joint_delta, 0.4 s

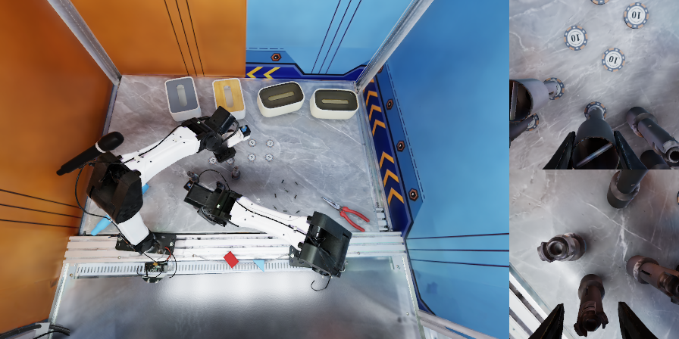R joints 72 106 77 -42 3 11, 141 85 82, 17 29 -94, 87 -50 0, 52. L joints -33 109 83 -45 8 22, 348 52 90, 20 -28 -94, -83 -56 -1, 37. Camera 15 -35 849, 34 -2 -94, 9 -99 5

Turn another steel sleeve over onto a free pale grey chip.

R500512462549500500499 L500498474527500499488
